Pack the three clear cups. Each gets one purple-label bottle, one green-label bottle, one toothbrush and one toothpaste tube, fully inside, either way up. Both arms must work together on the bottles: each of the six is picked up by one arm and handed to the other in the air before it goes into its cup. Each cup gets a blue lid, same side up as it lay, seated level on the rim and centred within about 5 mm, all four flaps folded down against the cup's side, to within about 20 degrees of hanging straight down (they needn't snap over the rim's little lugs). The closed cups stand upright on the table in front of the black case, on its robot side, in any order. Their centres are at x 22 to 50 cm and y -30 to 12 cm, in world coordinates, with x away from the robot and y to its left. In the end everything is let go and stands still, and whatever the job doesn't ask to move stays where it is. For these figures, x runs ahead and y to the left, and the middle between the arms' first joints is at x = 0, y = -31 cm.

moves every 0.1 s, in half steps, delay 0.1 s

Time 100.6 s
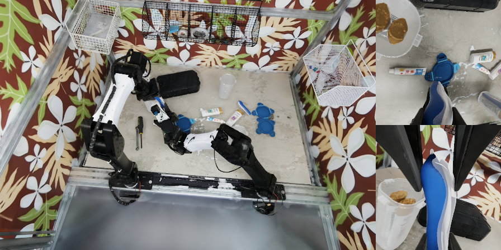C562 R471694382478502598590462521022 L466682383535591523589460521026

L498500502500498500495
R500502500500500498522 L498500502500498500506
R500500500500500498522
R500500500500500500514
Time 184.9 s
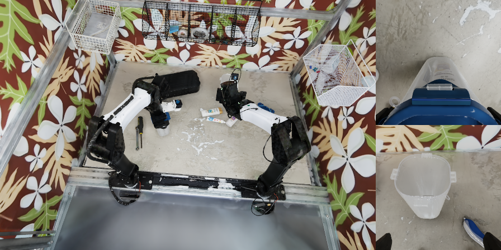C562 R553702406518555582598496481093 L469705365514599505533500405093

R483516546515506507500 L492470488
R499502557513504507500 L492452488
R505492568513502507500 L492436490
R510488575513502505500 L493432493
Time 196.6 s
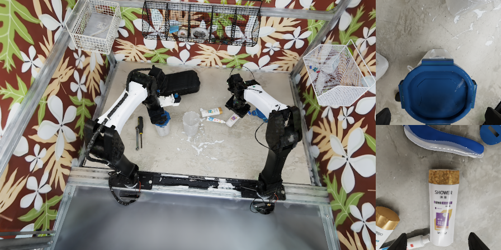C562 R563717384511598515574502433063 L468693365513599505532500405093

R510492502501502494500
R507492503501502494500
R505492505
R503496505
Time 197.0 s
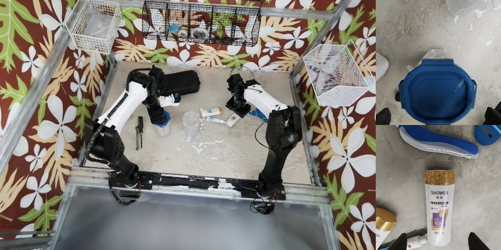C562 R564716384513598515574500432063 L468693365513599505532500405093

hold
hold
hold
hold
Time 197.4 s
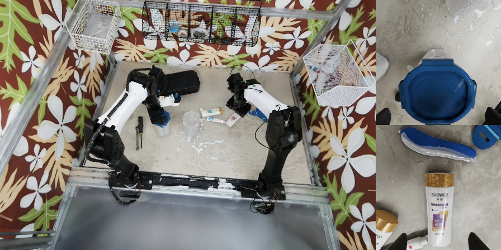C562 R565716385514598516573500432063 L468693364514599505532500405093

R499514504502500500500 L515490497499496494500
R498524508504500501500 L528478491496492487500
R500552508 L561446489493486472495
R503576507 L588418487492480460495
R502584502 L615396484488480449491
R501580504 L626392480482480444491
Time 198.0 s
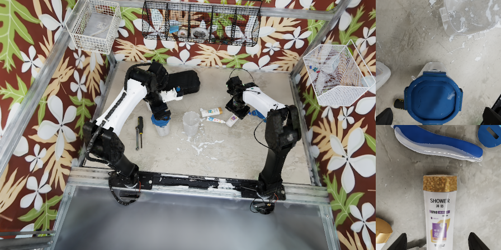C562 R565723384515598515573500432063 L476683365527596508537497407087

R499554506504500503500 L630390480478482443491
R498534508 L632388481478484443491
R498518508504498503495 L626396482482486448491
R500514502502498502495 L620404480483490452491
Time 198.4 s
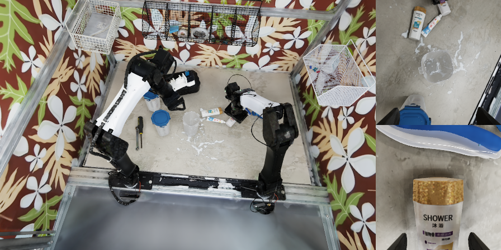C562 R565731384515598516573500432061 L497662364555583507541481411072

R500512498500500502491 L594430486489492463491
R501512494498500500491 L573450492493496474491
R502512492498500500491 L545476497495496485491
R503512493496498499491 L528488501498498491491
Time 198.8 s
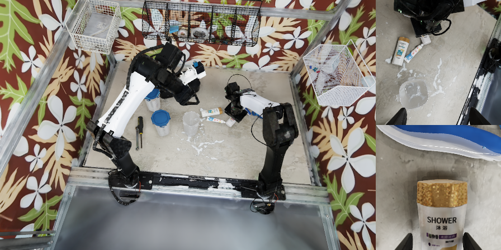C562 R565731385515598516573500432050 L507654361565576506539472412060

R504502491496498499491 L520496504499500494491
R503488493496500499491 L518498503499502496494
R501464494498498500491 L516498503
R501440496500498500491 L516498503
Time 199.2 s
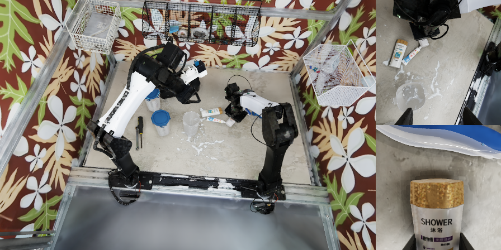C562 R565732384515598514573499432040 L509653361566575505540470413049

R485408503516488503495 L514496503
R469380512535478507495 L510494500
R439354498562456508495 L506496501
R414346479582438508506
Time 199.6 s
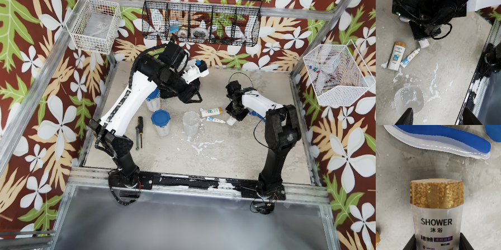C562 R564721383512596524578506437040 L510653362568574505539470413049

R391348465597422503500
R381346471610416499500
R379340483618416492500
R377330484624418489500
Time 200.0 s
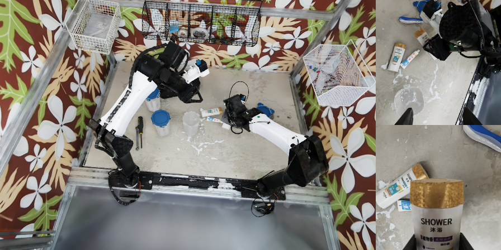C562 R550707371496582558595521476040 L511652362568573505538470413049

R377322482628424482500
R380314477631430476500
R387312476626440471500
R392310477622448469500
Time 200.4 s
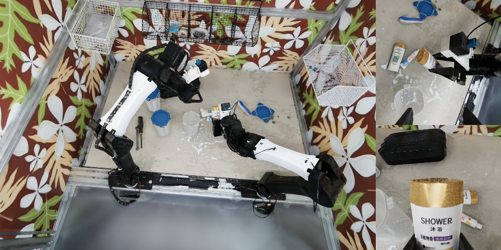C562 R529692362467542584594502535040 L511652362568573505538470413049

R418336484598464476500
R437370488572476483500
R467408494546488493500
R482430497530494502500
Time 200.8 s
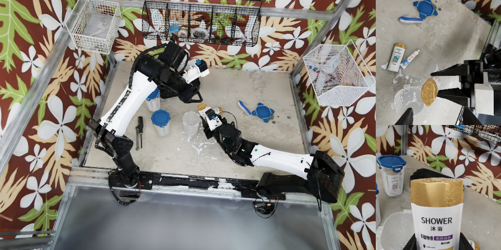C562 R518680360456519588583473548040 L511652362568573505538470413049

R490434498523496508500
R490438498518498514500
R491442496515498515500
R491444496513498517500
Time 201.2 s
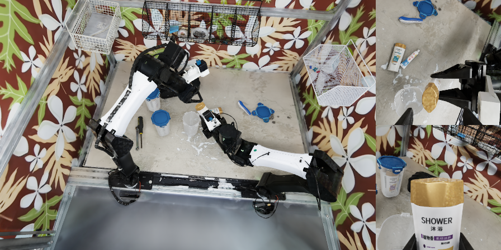C562 R518678360456516588583468547040 L511652362568573505538470413049

R491448496511496516500
R494456499509498514500
R496464499508498512500
R498472500505498507500
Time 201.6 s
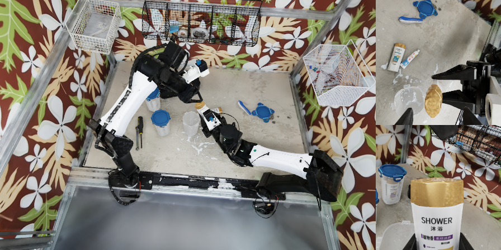C562 R517674360455510589584470546040 L511652362568573505538470413049

R498484498
R498492498
hold
R498508498
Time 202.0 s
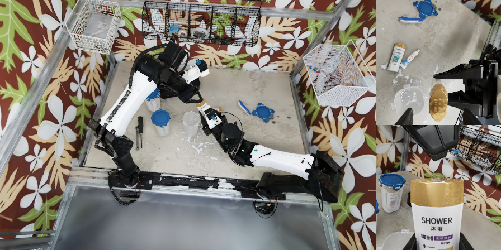C562 R517670360455507589585472545040 L511652362568573505538470413049

R500510498
R500508500
R500508498
R500508500
R500508500
R500506500
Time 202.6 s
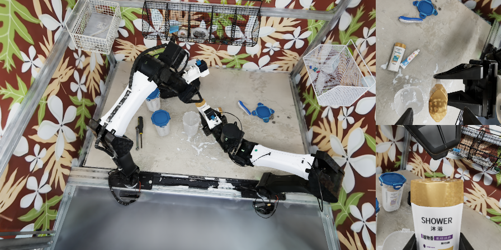C562 R516671360455508589584471546040 L511653362568573505538470413049

R500504500
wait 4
L506506501502498498500
L509514504505496497500
L518528501507496497500
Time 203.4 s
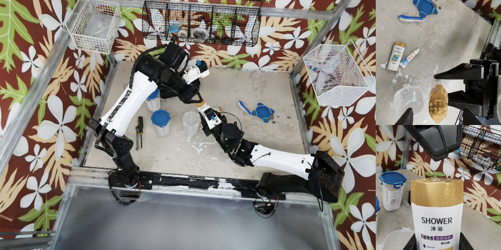C562 R516671360454509589584471546040 L511655362567574503539469413049

L523524498511498494500
L521512498512498492500
L516502501512498492500
L509490506511498494495
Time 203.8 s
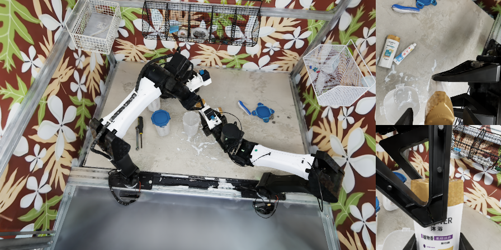C562 R516671360454509589584471546040 L514664360566575501539467414049

L505484505511498494495
L501480504511498496491
L500480502509498496491
L500480502509498496491
